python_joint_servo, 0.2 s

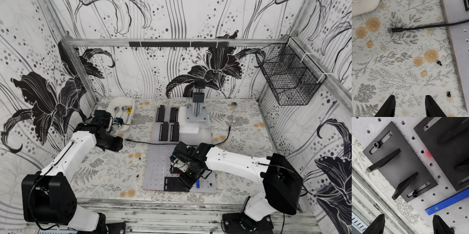R joints 51 87 59 -55 -7 7, 161 -74 87, -1 18 -98, 70 -70 -13, 56. L joints -8 88 70 -54 6 14, 334 249 146, 32 -12 -94, -38 -93 -1, 38. Camera -128 -11 869, 65 -3 -76, -7 -100 -2
right.servo_j([0.885, 1.518, 1.029, -0.956, -0.127, 0.122])
right.gripper.move(0.056)
left.servo_j([-0.132, 1.533, 1.230, -0.939, 0.099, 0.246])
left.gripper.move(0.038)

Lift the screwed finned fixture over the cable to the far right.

right.servo_j([0.959, 1.410, 0.985, -0.873, -0.025, 0.363])
right.gripper.move(0.069)
